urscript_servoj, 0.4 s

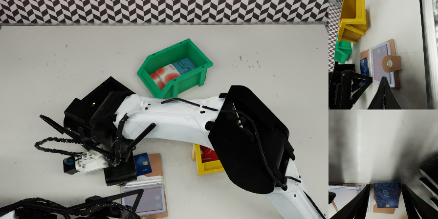R joints 64 130 103 -57 1 -39, 200 106 19, 5 7 -100, 97 24 7, 63. L joints -89 60 7 4 -34 27, 102 83 24, 57 -52 -63, -75 -2 -66, 0. Camera -122 -3 715, 58 0 -81, 0 -100 0
servoj([1.1090, 2.2628, 1.7990, -1.0017, 0.0139, -0.6886]) # right
rq_move(85) # right
servoj([-1.5476, 1.0543, 0.1306, 0.0684, -0.5926, 0.4645]) # left
rq_move(255) # left

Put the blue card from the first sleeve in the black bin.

servoj([1.1072, 2.2581, 1.7878, -0.9778, 0.0097, -0.6991]) # right
rq_move(121) # right
servoj([-1.5454, 1.0588, 0.1416, 0.0614, -0.5693, 0.4766]) # left
